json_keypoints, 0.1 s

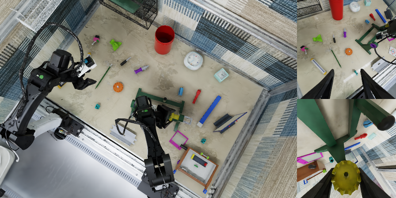R 324 -169 112, 52 -59 -62, 84 22 49, 57. L 263 248 243, 47 -38 -79, -50 -86 12, 61. Camera 163 -126 1189, 16 9 -98, 53 -85 0
{"right": {"points": [261.8, -98.4, 187.3, 291.7, -177.1, 93.6, 356.3, -160.2, 131.4]}, "left": {"points": [206.8, 294.4, 338.1, 243.3, 213.7, 247.6, 283.6, 283.0, 238.1]}}

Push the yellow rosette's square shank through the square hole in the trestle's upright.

{"right": {"points": [262.3, -100.7, 185.2, 310.2, -175.2, 102.4, 339.6, -167.4, 119.8]}, "left": {"points": [206.7, 294.3, 338.2, 243.5, 213.9, 247.8, 283.4, 282.2, 238.4]}}
